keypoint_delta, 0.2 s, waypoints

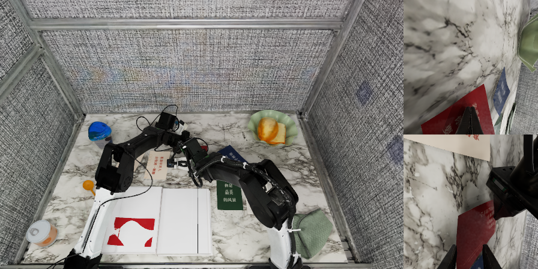R -33 824 534, -18 78 60, 4 -60 80, 31. L -35 869 649, 78 60 16, 61 -79 -1, 0. Camera 888, 0 77 64, 100 0 0

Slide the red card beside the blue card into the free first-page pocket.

R497505493508497508506501499 L499504495502498495502499494
